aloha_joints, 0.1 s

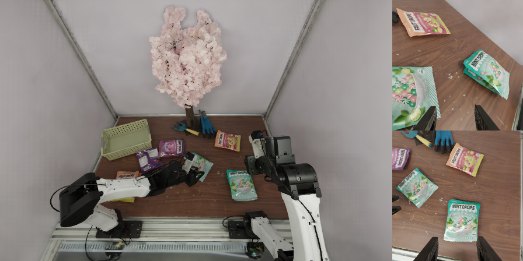R joints 6 52 84 -83 -2 -3, 191 -278 311, 62 11 -78, 16 -99 -1, 46. L joints -59 87 42 18 0 -22, 231 -70 135, 46 -76 -45, -70 -63 35, 43. Camera -125 -71 871, 65 2 -76, 1 -100 -2
[-1.023, 1.525, 0.739, 0.321, 0.007, -0.392, 0.47, 0.105, 0.915, 1.469, -1.443, -0.039, -0.044, 0.50]

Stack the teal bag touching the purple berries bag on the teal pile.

[-1.018, 1.478, 0.697, 0.293, -0.101, -0.855, 0.48, 0.105, 0.915, 1.469, -1.443, -0.039, -0.044, 0.50]
